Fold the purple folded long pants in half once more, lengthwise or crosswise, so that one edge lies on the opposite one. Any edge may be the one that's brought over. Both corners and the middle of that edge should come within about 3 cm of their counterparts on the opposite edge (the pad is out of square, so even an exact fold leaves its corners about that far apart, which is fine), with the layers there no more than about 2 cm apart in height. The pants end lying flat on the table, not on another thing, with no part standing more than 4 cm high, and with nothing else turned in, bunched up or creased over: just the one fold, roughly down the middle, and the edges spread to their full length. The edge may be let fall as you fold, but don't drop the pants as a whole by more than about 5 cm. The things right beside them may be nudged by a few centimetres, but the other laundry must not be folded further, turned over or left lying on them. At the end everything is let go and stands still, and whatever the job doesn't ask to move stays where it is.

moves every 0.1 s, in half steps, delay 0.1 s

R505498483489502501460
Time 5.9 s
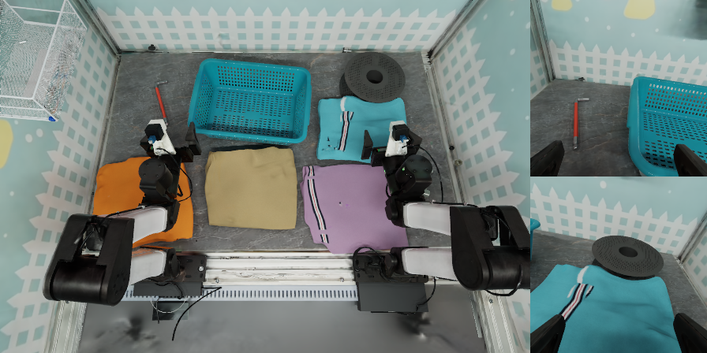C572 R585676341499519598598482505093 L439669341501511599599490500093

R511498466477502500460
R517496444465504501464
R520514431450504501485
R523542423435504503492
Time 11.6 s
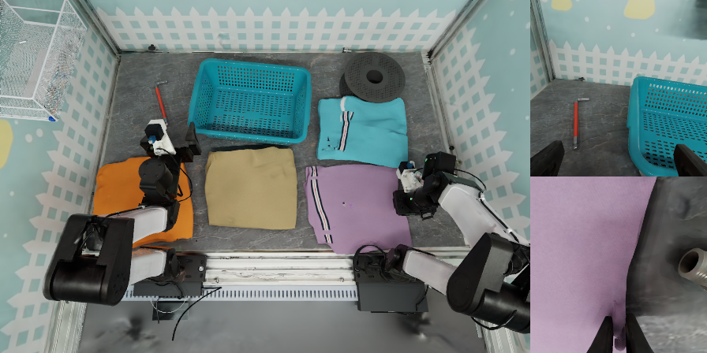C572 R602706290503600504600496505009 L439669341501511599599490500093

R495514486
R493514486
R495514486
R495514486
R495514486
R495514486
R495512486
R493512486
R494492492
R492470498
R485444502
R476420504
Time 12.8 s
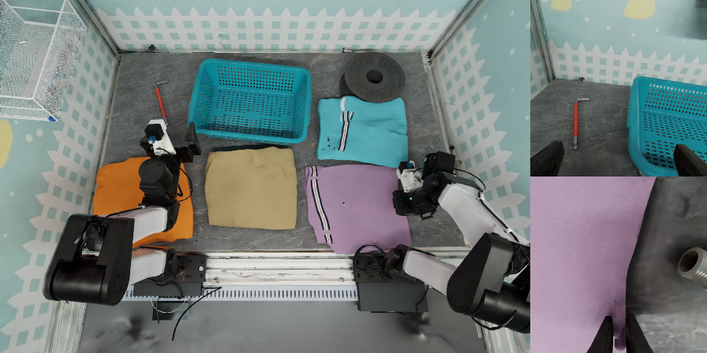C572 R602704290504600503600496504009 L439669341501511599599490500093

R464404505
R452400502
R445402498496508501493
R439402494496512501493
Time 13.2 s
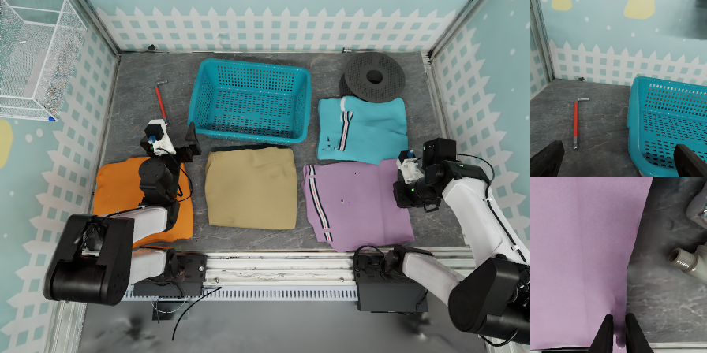C572 R596691294504600505600495507009 L439669341501511599599490500093

R432410492496514499493
R426416491497514497493
R421436485498516493493
R422452483499516489493
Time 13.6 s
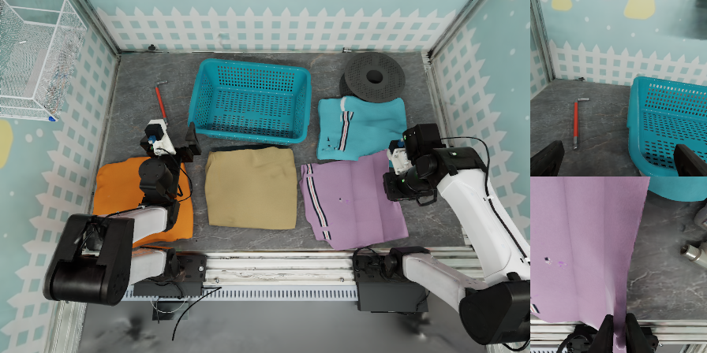C572 R584679295505600504600495508009 L439669341501511599599490500093

R444470485497518489493
R444482485499518481493
R440490486500518475493
R445490489502514476493
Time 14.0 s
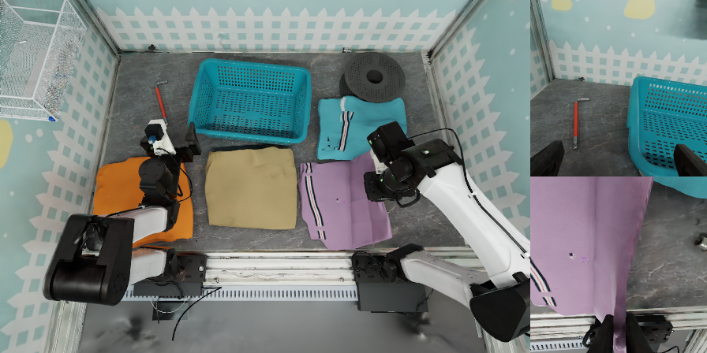C572 R572675293512599503599488507009 L439669341501511599599490500093

R446498492502516469493
R447508490502516461493
R457508491502512468493
R457516491505512466493
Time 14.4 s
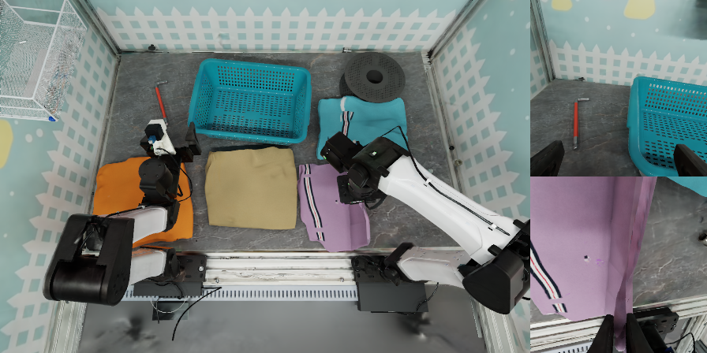C572 R560677292528596503596472507009 L439669341501511599599490500093

R459520489505514464493
R462516494504510468493
R462528494504510468493
R461538498506510470493
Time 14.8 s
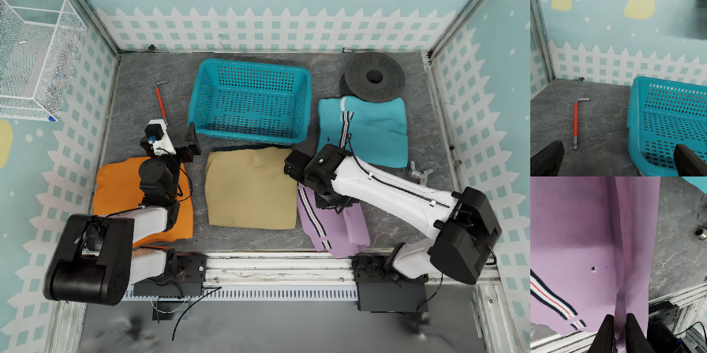C572 R553682291545589503589455505009 L439669341501511599599490500093

R460540495502508476493
R457550499503506482493
R455554498502508492493
R453556498502508499493
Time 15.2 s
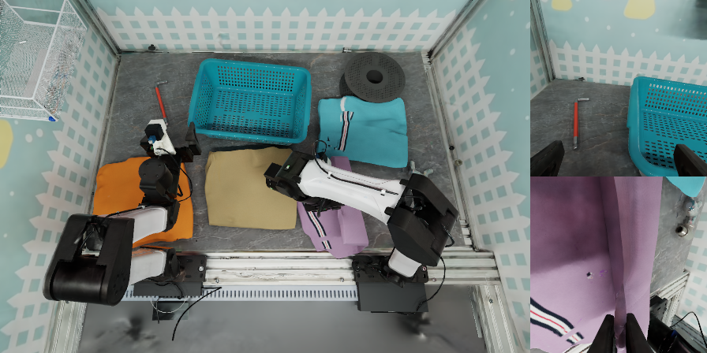C572 R551685291563577505577437504009 L439669341501511599599490500093

R449560499501506504493
R444562500501508513493
R440564499500508516493
R440564499501508521493
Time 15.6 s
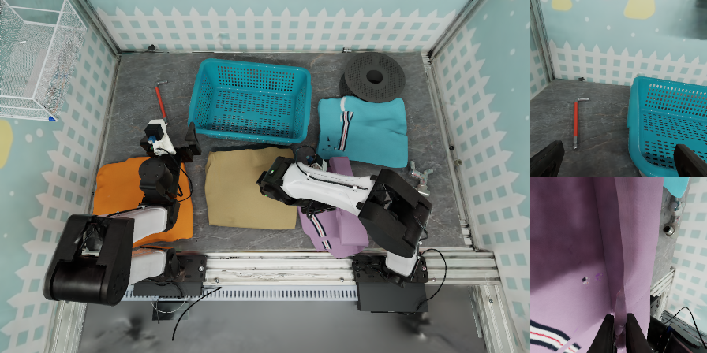C572 R551687291573568505568427503009 L439669341501511599599490500093

R438566498500506523493
R438570500500508525493
R436572499500508525493
R436574499501508527493
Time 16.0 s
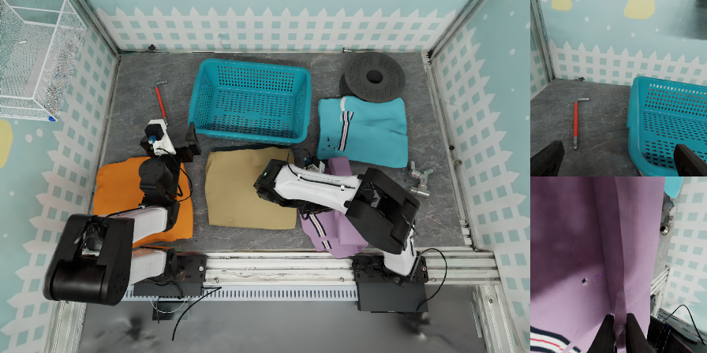C572 R550688291577564505564423503009 L439669341501511599599490500093

R436574499501508529493
R438572500500508531531
R437570502501508533531
R448556501501506529522
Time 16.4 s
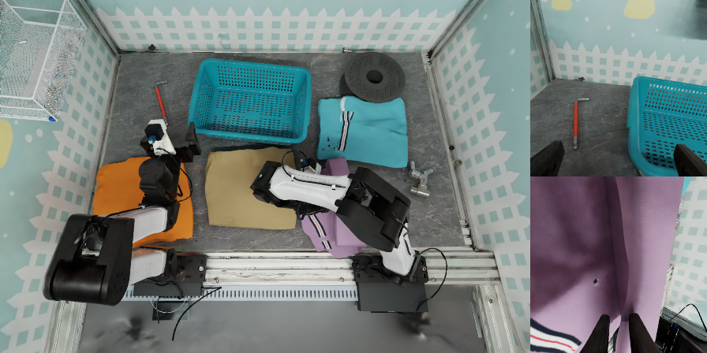C572 R546694291574567504567426501027 L439669341501511599599490500093

R478516498497500512500
R491500494
R499492496
R503492497
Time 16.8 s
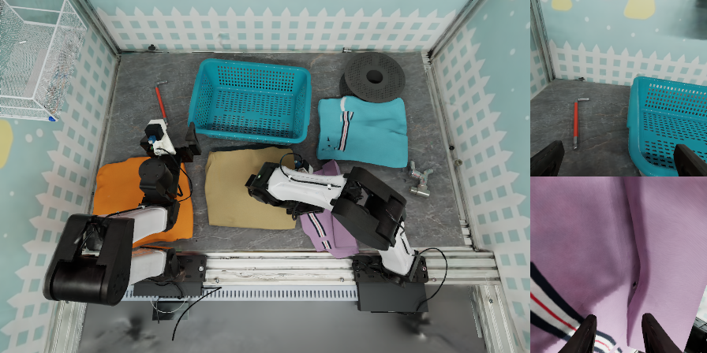C572 R541700291567575503575433500038 L439669341501511599599490500093

R507492498
R509492496497500495500
R509492496
R507494498
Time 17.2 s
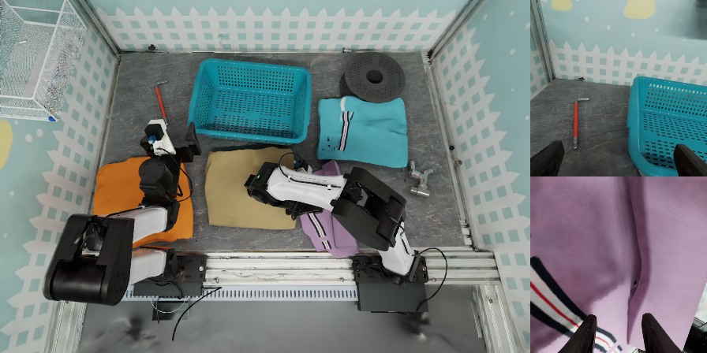C572 R541699291567575503575433501038 L439669341501511599599490500093

R504496499
hold
hold
R499486504504500507500
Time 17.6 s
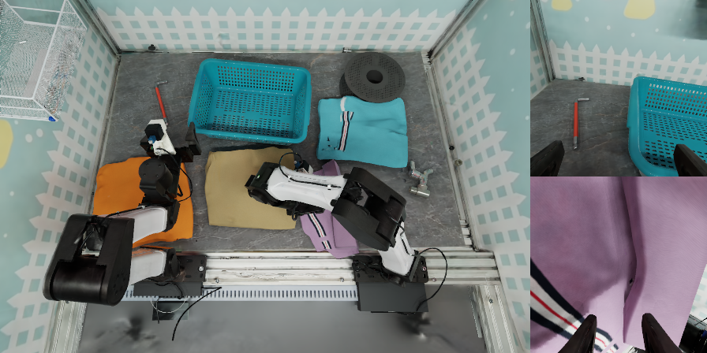C572 R542698290568574503574432501038 L439669341501511599599490500093

R495472505506498516500
R494450509510496532500
R495430511513494543500
R496424514515494552500
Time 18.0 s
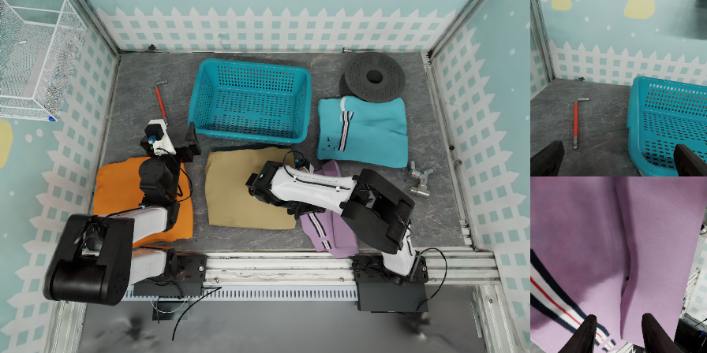C572 R541694291563578505578437502038 L439669341501511599599490500093

R496428515515494554500
R495436517513494551500
R493438517513492551500
R490462514511494538500
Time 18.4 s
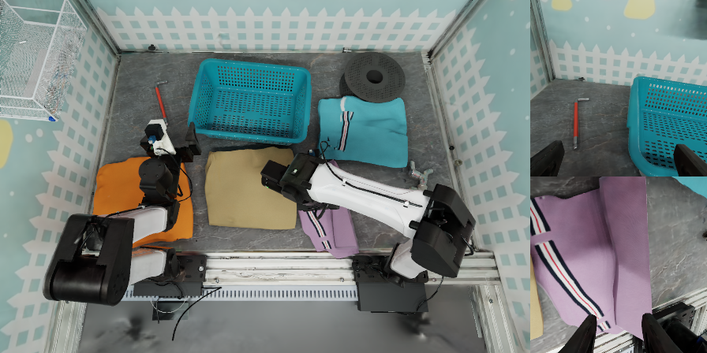C572 R542681292541590513591458500038 L439669341501511599599490500093

R489484511506496524500
R487504509503498513500
R487510509502498509500
R489510510504500507500
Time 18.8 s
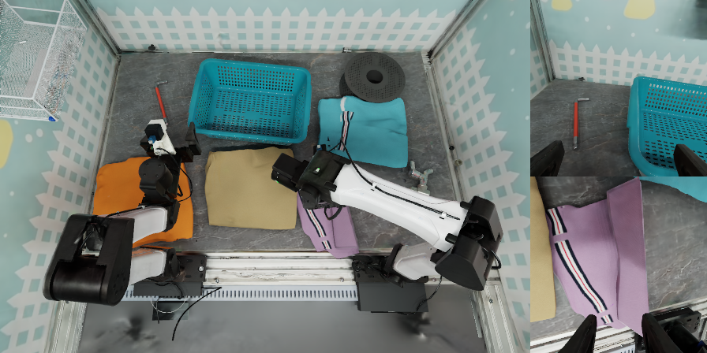C572 R542676292531594515595468502038 L439669341501511599599490500093

R491508510504500507500
R493506511504502507500
R494502509503502505500
R495500505
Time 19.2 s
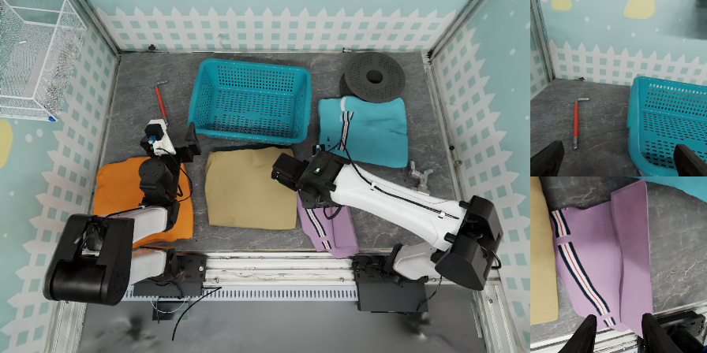C572 R541677293530594516595470502038 L439669341501511599599490500093

hold
hold
hold
hold
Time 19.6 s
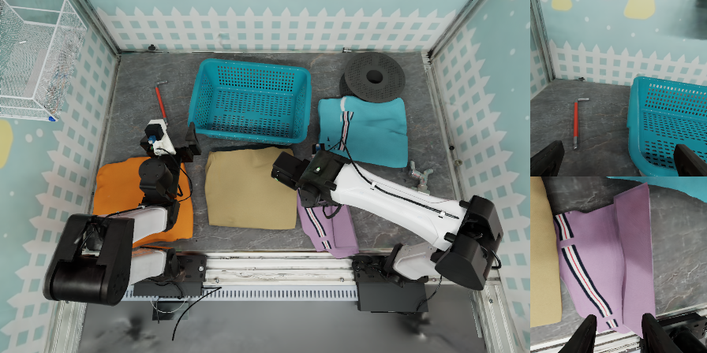C572 R540678293529594516596471501038 L439669341501511599599490500093

R507510506501498488540
R513524512500496475540
R522538520500494461537
R528546528501492449517
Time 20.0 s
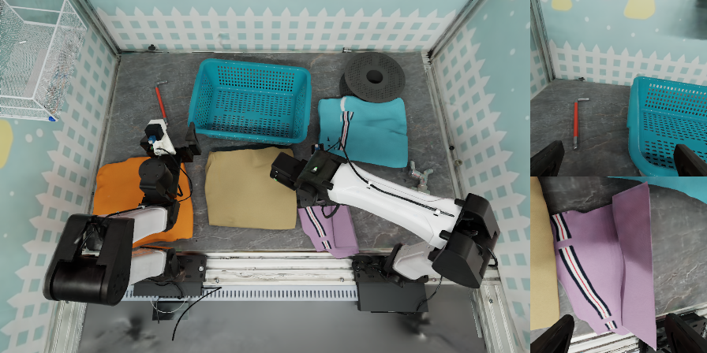C572 R541680294533593516594467502081 L439669341501511599599490500093

R531542533504492445509
R529534537507490444500
R531534537509490444500
R536536536507490442500
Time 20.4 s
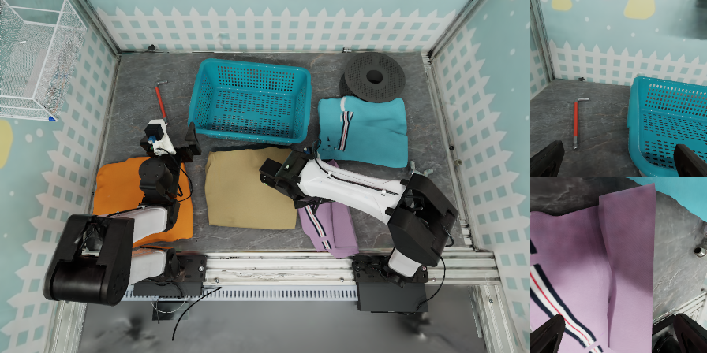C572 R545689298554583515583444506093 L439669341501511599599490500093

R535532530508490448500
R532524527507490456500
R523514521508494471500
R519512515508496479500
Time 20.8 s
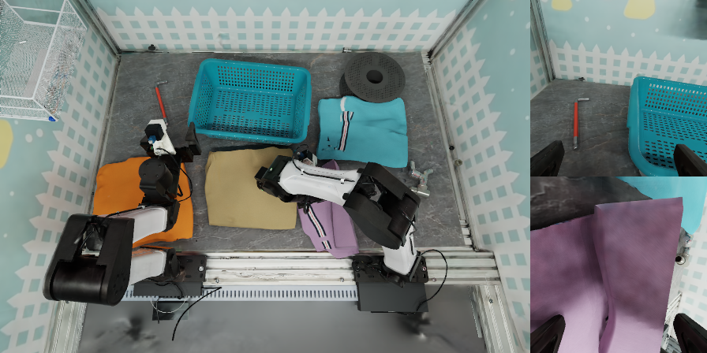C572 R549696301570569518569428509093 L439669341501511599599490500093

R516510510506496485500
R516510509505498489500
R525510509503498490500
R531510508503498490500
